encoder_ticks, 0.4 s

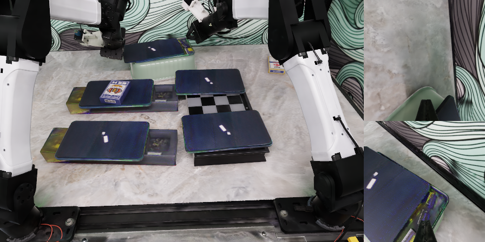R joints 16 143 122 -20 -26 -19, 606 -56 113, 54 61 -57, 74 -67 -1, 0. L joints -16 129 102 -27 -20 -93, 563 201 84, 63 17 -75, 77 -17 61, 0. Camera -218 -13 508, 71 -1 -70, -3 -100 -2
2225,3671,3436,1821,1749,1828,0,1869,3518,3211,1744,1818,986,0

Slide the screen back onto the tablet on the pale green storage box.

2225,3671,3436,1821,1749,1828,0,1852,3552,3256,1718,1810,973,0
